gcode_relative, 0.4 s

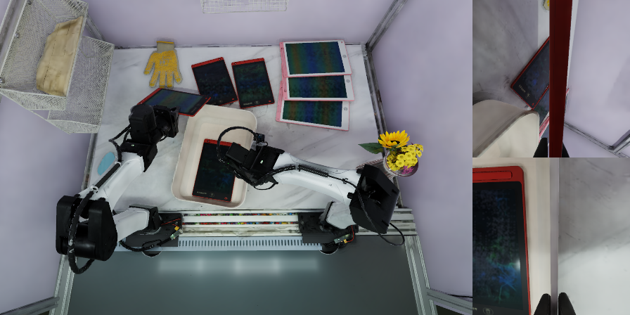R 169 -32 82, 22 11 -97, -17 -97 -15, 5. L 370 216 142, 80 -32 -50, 52 -1 85, 5. Camera -45 4 911, 30 1 -95, -1 -100 -1

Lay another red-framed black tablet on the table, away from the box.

T1 G91 G1 X0.0 Y0.0 Z0.0 A0.2 B0.0 C0.0 S0.5
T2 G91 G1 X4.4 Y44.1 Z-31.6 A4.6 B-2.6 C13.5 S0.0
